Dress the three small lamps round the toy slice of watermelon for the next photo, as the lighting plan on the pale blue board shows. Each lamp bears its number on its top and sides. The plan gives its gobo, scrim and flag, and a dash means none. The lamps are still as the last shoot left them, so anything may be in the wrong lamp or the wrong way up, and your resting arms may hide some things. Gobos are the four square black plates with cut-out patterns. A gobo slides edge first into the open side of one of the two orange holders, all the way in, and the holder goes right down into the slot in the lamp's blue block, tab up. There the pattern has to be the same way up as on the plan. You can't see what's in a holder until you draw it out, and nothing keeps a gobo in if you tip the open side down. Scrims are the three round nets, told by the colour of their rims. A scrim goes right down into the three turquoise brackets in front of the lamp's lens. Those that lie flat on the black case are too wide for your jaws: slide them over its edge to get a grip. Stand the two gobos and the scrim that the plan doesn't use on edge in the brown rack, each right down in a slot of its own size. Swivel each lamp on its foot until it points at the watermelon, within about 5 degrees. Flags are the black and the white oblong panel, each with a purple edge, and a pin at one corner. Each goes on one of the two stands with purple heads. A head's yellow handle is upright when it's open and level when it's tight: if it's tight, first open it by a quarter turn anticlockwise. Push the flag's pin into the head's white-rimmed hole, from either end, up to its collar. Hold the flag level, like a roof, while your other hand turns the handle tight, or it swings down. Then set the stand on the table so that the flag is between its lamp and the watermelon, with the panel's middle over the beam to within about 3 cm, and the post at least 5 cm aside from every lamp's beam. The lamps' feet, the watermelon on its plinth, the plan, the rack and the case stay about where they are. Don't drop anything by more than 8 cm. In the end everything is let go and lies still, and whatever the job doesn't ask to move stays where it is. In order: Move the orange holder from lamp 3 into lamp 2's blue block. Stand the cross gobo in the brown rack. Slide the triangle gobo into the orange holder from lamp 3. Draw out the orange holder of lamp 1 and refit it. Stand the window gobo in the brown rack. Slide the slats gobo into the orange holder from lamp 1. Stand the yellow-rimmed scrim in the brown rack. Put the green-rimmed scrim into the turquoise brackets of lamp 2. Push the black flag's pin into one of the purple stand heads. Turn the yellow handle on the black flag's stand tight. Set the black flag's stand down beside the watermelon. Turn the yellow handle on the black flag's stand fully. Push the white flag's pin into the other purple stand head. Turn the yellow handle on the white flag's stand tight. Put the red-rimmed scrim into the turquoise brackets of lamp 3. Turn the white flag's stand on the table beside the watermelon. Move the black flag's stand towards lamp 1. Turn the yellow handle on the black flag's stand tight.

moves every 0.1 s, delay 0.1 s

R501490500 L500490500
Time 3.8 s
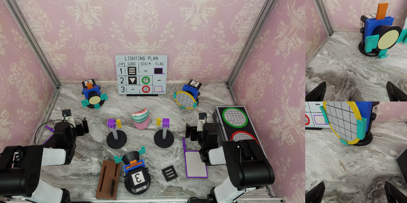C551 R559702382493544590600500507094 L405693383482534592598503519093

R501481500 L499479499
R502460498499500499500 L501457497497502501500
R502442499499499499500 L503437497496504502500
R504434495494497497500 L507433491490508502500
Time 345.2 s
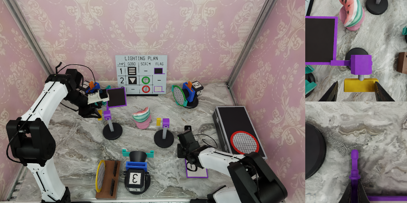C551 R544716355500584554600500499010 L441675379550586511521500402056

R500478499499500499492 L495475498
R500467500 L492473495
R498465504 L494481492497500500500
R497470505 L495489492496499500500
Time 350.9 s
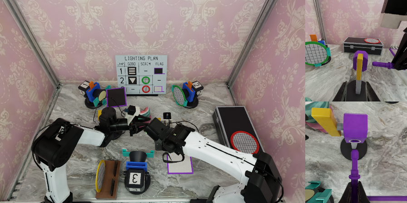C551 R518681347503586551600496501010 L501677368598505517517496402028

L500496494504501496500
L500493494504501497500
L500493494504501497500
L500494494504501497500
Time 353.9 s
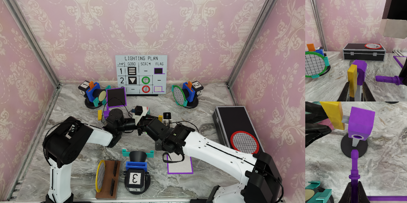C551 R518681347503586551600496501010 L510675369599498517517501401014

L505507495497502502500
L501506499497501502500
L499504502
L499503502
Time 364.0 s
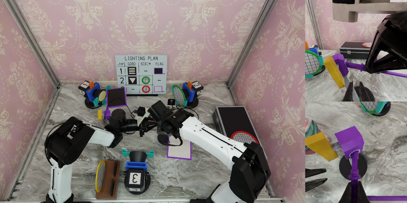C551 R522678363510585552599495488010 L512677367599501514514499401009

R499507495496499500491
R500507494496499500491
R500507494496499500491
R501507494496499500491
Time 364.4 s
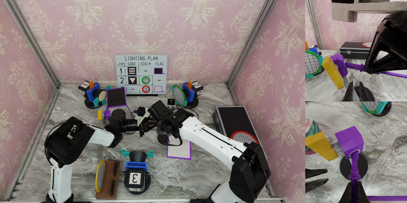C551 R522678363510585552599496488010 L512677367599501514514499401009

R501507494496499500491
R501507494496499499491 L491500500500500500508
R501507493496499499491 L482500500500499501508
R501507493496499499491 L482498490500497507512
R501507493496499499491 L487491480500496511508
R500504490496499499491 L494480475502496513509
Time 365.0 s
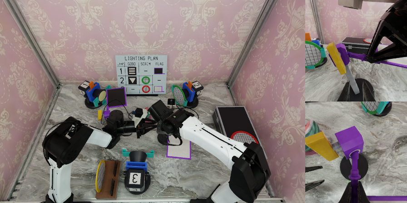C551 R522678364509585552599496488010 L508681367598506517517494402021

R498501487496499499491 L498479477504496514505
R498502483496499499491 L499493486502496512500
R500503479496499499491 L497507494499497509500
R501504477496499500491 L496511498498497506500
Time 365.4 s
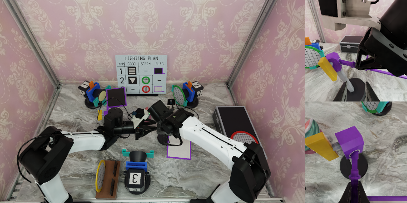C551 R522678363510585552599495489010 L508673361597515519520499402027

R502505475497500500491 L497506499500498504500
R503506475 L498501498
R502506477 L498498498
R503506481 L499495497
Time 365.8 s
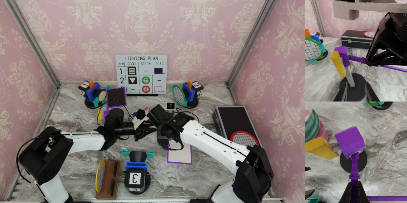C551 R522679357509587549599495491010 L507677361596520521522497403027

R502506484 L500493497
R502505487 L500492498502501498500
R501504488 L500494499
R500504491 L500497500
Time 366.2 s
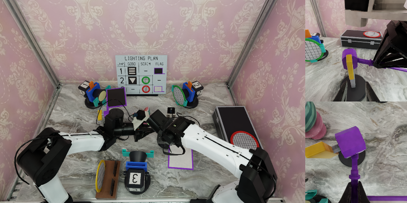C551 R522680352509588547599494491010 L507676360596520521522499402027

R500503493 L500498500
R502502490 L500497500
R505502486 L500497500
R508502484500499500491 L500498500
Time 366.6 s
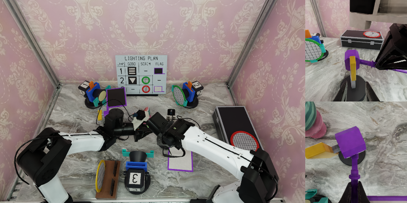C551 R522681351509587549599495490010 L507676360596520522522499402027

R511501482499496500491
R514501482499490499491
R517500484498484498491
R518498488499479497491
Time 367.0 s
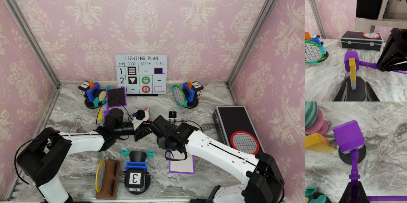C551 R523683348505587549600497495010 L507675360596519521521500402027

R514490497503477499491
R506486501506481501491
R503486502507481501491
R503487502507481501491
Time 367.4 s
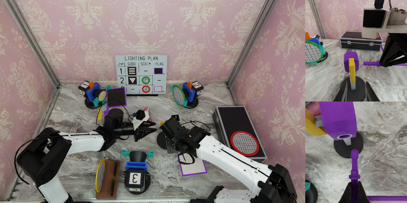C551 R529685346499589545599495514010 L507675360596519521521500402027

R505487502506482501491
R505486502507483502491
R503486502507483502491
R501487502507487502491
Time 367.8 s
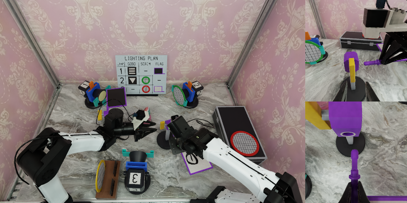C551 R531685346491589544595495529010 L507675360596519521521500402027

R498487502507491502491
R497487503507495502491
R498487503507498502491
R499487503507499502491
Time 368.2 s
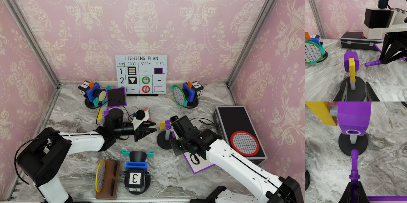C551 R531685345487589543592495538010 L507675360596519521521500402027

R500487503507500502491
R500488503506500502491
R501493503504501500491
R501497503
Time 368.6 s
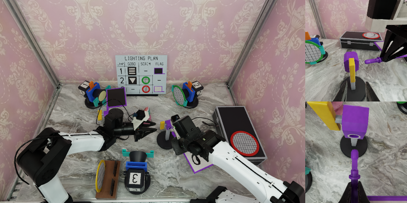C551 R531682346484587547592496538010 L507675360596519521521500402027

R501499502
hold
hold
hold
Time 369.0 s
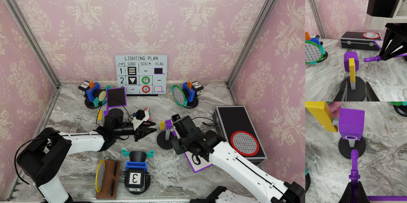C551 R531681346486586548593494537010 L507675360596519521521500402027

hold
hold
L506503505500502501500
L511504508500504501500
L513504509500504500500
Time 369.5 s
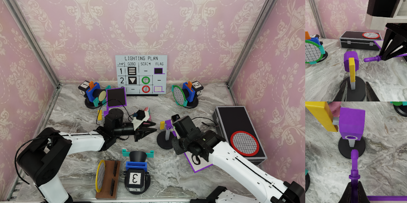C551 R531682346486586548592494538010 L508676360596519520521499402027

L514500508500504500500
L513497505501503499500
L513495505502503499500
L513496503501503499500
